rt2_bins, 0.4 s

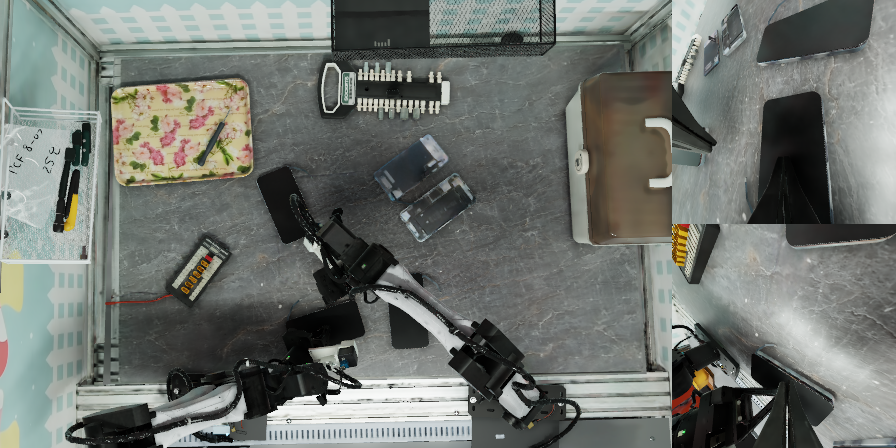R 218 101 65, -28 44 -85, 43 -74 -52, 0. L 131 95 33, 55 -46 -69, -83 -32 -45, 0. Camera 218 79 1457, 9 0 -100, 3 -100 0

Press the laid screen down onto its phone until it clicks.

0 128 128 128 128 128 128 255 124 136 113 145 135 126 255
